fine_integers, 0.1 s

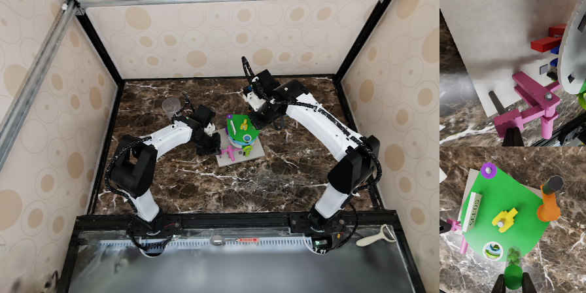R 326 -85 213, 28 19 -94, 52 -85 -1, 17. L 274 57 80, 0 -49 -87, 6 -87 49, 0. Camera -150 43 923, 47 1 -88, -2 -100 -2
32557,-8550,21322,-28859,-8056,-4963,1705,27409,5712,7977,26239,718,-215,0

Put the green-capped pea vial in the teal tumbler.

35063,-10992,21941,-29189,-7455,-4965,0,27766,5527,9930,26134,650,78,0
